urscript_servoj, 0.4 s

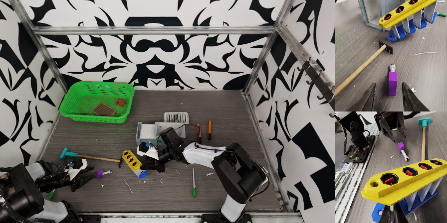R joints 39 99 51 -5 -53 -30, 203 39 99, -23 85 -47, 96 12 -26, 4. L joints 38 84 28 -51 62 111, 192 263 62, 41 -79 -45, -89 -46 0, 35. Camera -108 -57 884, 62 -1 -79, -1 -100 1
servoj([0.6874, 1.7273, 0.8967, -0.0876, -0.9304, -0.5187]) # right
rq_move(245) # right
servoj([0.6549, 1.4600, 0.4806, -0.8882, 1.0737, 1.9321]) # left
rq_move(154) # left

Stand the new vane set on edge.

servoj([0.8242, 1.6881, 1.1677, -0.5333, -0.6116, -0.3510]) # right
rq_move(255) # right
servoj([0.7594, 1.3738, 0.5570, -1.0354, 0.8642, 1.8403]) # left
